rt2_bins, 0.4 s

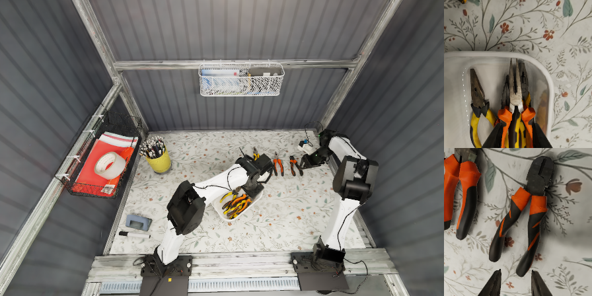R 426 -363 58, 7 31 -95, 30 -91 -27, 28. L 275 -58 112, 14 -18 -97, -79 -62 -1, 26. Camera -89 76 884, 62 -1 -78, -2 -100 -1

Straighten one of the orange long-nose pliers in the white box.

0 134 125 139 126 122 128 174 128 128 128 128 128 128 177
